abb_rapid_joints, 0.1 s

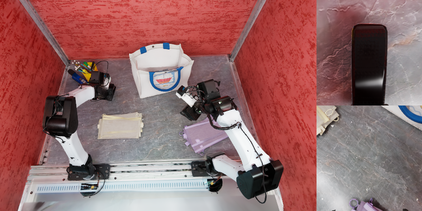R joints 17 64 59 -55 -19 -28, 247 -177 206, 36 43 -83, 76 -65 -1, 60. L joints -6 111 69 -22 2 3, 439 252 38, 42 -7 -90, -17 -99 0, 27. Camera -115 -40 934, 47 -1 -88, -3 -100 -1
T_ROB_R: MoveAbsJ [16.7,64.4,59.4,-55.2,-19.2,-27.9], vmax, fine, tool0;
T_ROB_R: g_MoveTo 59.6;
T_ROB_L: MoveAbsJ [-6.3,110.9,68.6,-21.5,1.7,3.2], vmax, fine, tool0;
T_ROB_L: g_MoveTo 27.4;

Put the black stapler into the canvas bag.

T_ROB_L: MoveAbsJ [-6.6,113.1,67.3,-19.6,1.7,2.8], vmax, fine, tool0;
T_ROB_L: g_MoveTo 0.0;
